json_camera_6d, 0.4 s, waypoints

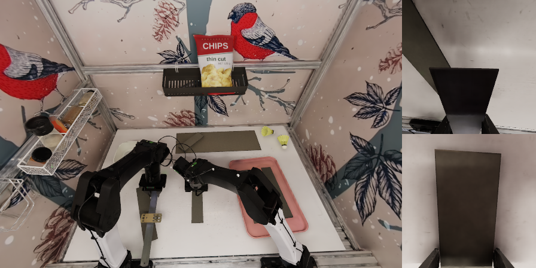R -20 259 846, 2 48 88, 100 -3 0, 50. L -200 259 750, -8 85 52, 100 4 9, 27. Camera 811, -1 -68 -73
{"right": {"position": [-0.020, 0.259, 0.846], "rotation": [-0.031, -0.877, 0.479, 0.999, -0.035, 0.001], "gripper": 0.050}, "left": {"position": [-0.200, 0.259, 0.750], "rotation": [-0.052, -0.529, 0.847, 0.996, 0.039, 0.086], "gripper": 0.027}}

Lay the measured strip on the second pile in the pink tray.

{"right": {"position": [-0.018, 0.240, 0.823], "rotation": [-0.036, -0.874, 0.485, 0.999, -0.040, 0.002], "gripper": 0.040}, "left": {"position": [-0.201, 0.260, 0.750], "rotation": [-0.055, -0.531, 0.846, 0.995, 0.040, 0.090], "gripper": 0.013}}
